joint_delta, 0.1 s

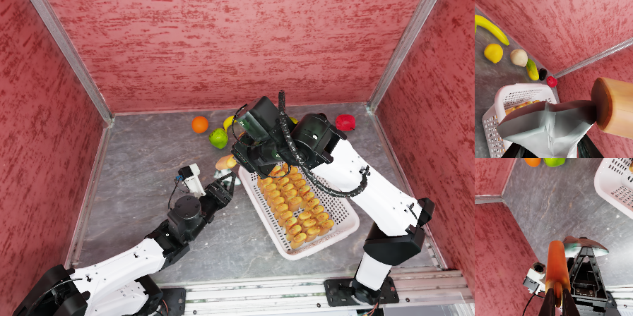R joints 53 103 126 -76 3 90, 268 32 334, 41 46 -79, -48 -62 -61, 5. L joints -46 63 24 33 -12 -63, 277 64 217, 82 -56 -11, -19 -45 87, 41. Camera -107 44 890, 56 -1 -83, -5 -100 -2

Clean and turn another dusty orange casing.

R499501506490495500495 L501498497514505502489
